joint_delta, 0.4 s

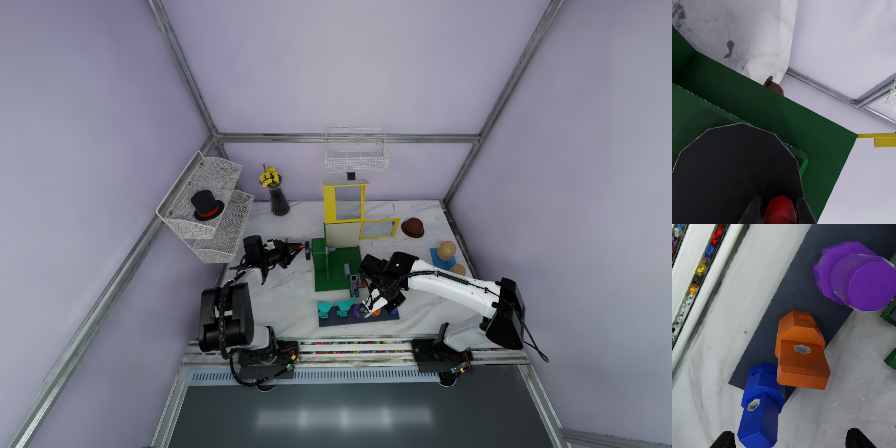R joints 57 85 70 -75 0 -66, 133 -94 134, -1 -1 -100, 83 55 -2, 51. L joints 10 83 34 16 59 -84, 348 216 153, 57 -78 -27, 47 4 88, 16. Camera -126 80 892, 62 -2 -78, -2 -100 1

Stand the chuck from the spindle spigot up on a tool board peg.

R514520539485501607501 L500500500500500500484
